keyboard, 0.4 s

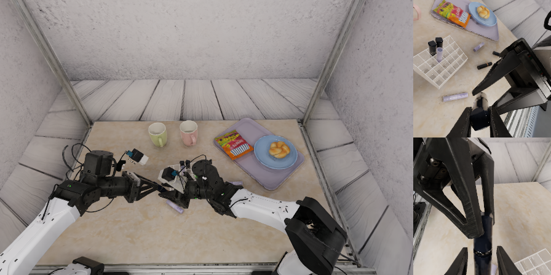R -143 685 367, -92 35 18, 18 -5 98, 34. L -178 659 367, 78 54 32, 59 -45 -67, 19. Camera 884, 0 75 66, 100 0 0

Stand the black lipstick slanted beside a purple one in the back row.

R> d31 r2 k5 e6 j1 L> d13 f8 w54 i8 e11 j11 x13
